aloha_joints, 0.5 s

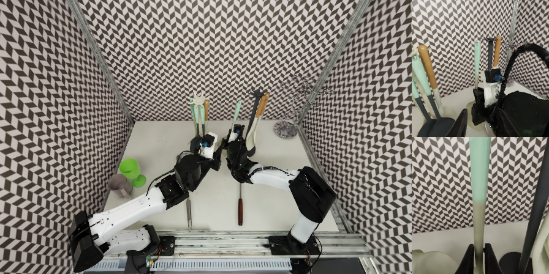R joints 43 101 60 39 45 8, 440 -59 243, 100 -5 -5, -5 -99 -10, 9. L joints -56 66 54 12 -24 1, 283 19 360, 85 -52 -1, -52 -85 -1, 34. Camera -111 57 883, 63 1 -78, 0 -100 -2
[-0.977, 1.160, 0.938, 0.215, -0.418, 0.017, 0.37, 0.753, 1.769, 1.048, 0.676, 0.793, 0.143, 0.10]

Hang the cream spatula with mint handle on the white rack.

[-0.977, 1.160, 0.938, 0.215, -0.418, 0.017, 0.37, 0.757, 1.598, 0.748, 0.912, 0.428, 0.024, 0.00]
